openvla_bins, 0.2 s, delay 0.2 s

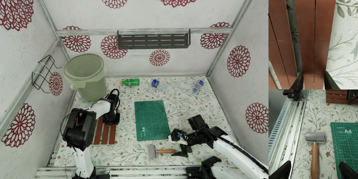R 200 300 740, -75 46 47, -7 -77 64, 88. L -140 231 932, 3 63 78, 100 -1 -3, 35. Camera 878, -2 -64 -77

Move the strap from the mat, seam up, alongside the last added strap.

128 128 128 128 128 128 238 128 129 127 128 128 128 136
